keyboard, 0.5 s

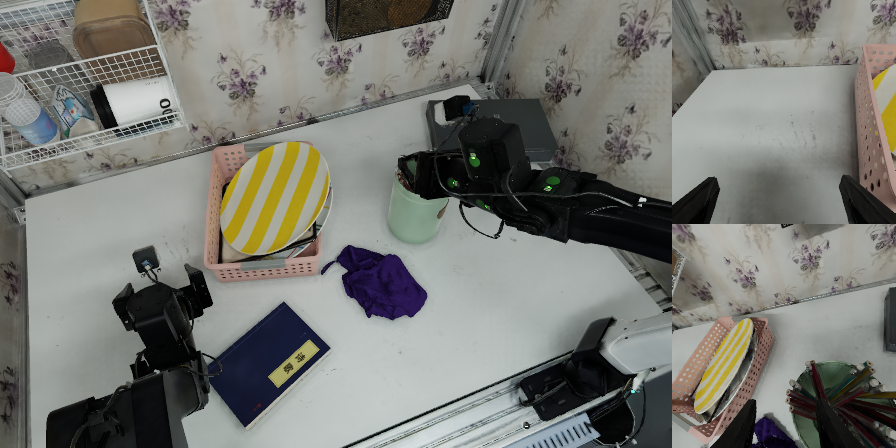R 134 557 504, -49 47 74, 87 32 38, 44. L -301 690 355, -41 37 83, 91 6 42, 88. Camera 779, 0 83 56, 100 0 0

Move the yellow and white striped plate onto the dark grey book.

R> a84 f49 s27 k13 q8 j6 x1
